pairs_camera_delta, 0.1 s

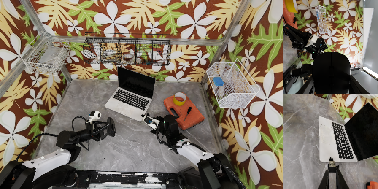R 41 152 838, -64 -28 71, 49 -87 10, 13. L -159 157 675, 94 -33 -2, -21 -57 -80, 56. Camera 888, 0 -61 -79

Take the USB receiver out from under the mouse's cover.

R: position x=+29 y=+3 z=+18 rotation rx=-5.9 ry=+1.7 rz=+13.7 grip=-13 | L: position x=+0 y=+0 z=+0 grip=-10
